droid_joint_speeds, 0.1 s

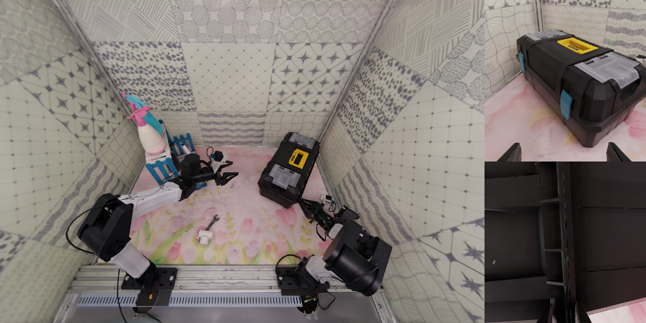R joints -43 85 21 15 -78 42, 281 -342 106, 78 61 -16, -12 -10 -99, 17. L joints -29 99 61 25 38 9, 384 -21 227, 38 -91 -17, -92 -38 0, 64. Camera -47 -60 802, 64 -1 -77, 0 -100 0

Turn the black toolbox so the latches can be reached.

[0.00, -0.01, -0.01, 0.02, 0.01, 0.01, 1.00, 0.00, 0.01, 0.04, 0.04, -0.03, -0.01, 0.32]
